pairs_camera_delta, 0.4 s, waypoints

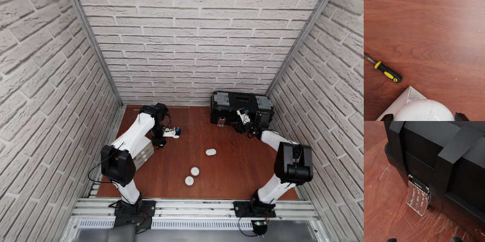R 346 11 949, -49 -23 84, 84 -41 37, 43. L -114 117 811, 9 63 78, 11 77 -63, 50. Camera 877, 2 -63 -78

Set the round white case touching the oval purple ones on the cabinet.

R: rotation rx=-0.1 ry=+0.0 rz=+0.0 grip=+1 | L: position x=-137 y=-45 z=+13 rotation rx=+0.3 ry=-12.2 rz=-16.7 grip=-43
